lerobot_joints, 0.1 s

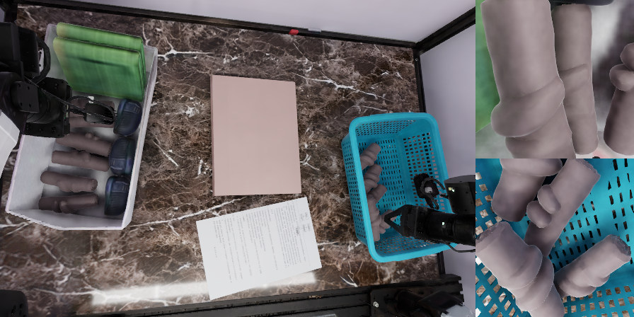R joints 19 79 60 -67 -5 29, 224 -322 113, 3 10 -99, -22 -97 -10, 51. L joints 2 121 104 -58 -1 98, 467 426 88, 22 3 -97, -97 8 -22, 41. Camera 289 202 702, 13 -22 -97, -2 -98 22
{"right_j1.pos": 18.7, "right_j2.pos": 78.8, "right_j3.pos": 59.6, "right_j4.pos": -66.7, "right_j5.pos": -4.5, "right_j6.pos": 29.0, "right_grip.pos": 53, "left_j1.pos": 2.4, "left_j2.pos": 120.7, "left_j3.pos": 103.7, "left_j4.pos": -57.9, "left_j5.pos": -0.9, "left_j6.pos": 97.6, "left_grip.pos": 43}

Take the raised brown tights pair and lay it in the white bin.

{"right_j1.pos": 19.3, "right_j2.pos": 79.1, "right_j3.pos": 56.9, "right_j4.pos": -59.4, "right_j5.pos": -7.3, "right_j6.pos": 13.9, "right_grip.pos": 53, "left_j1.pos": 2.8, "left_j2.pos": 118.3, "left_j3.pos": 114.6, "left_j4.pos": -74.0, "left_j5.pos": 6.1, "left_j6.pos": 99.6, "left_grip.pos": 43}
